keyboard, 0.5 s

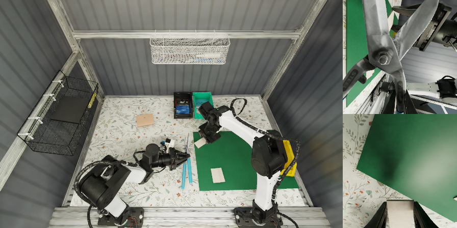R 165 816 459, -13 99 4, 56 11 -82, 35. L 59 772 340, 97 16 20, 12 -97 20, 13. Camera 900, -2 79 61, 100 2 0

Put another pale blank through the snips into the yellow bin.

R> d126 r13 s24 i1 q15 l5 x11 L> x13
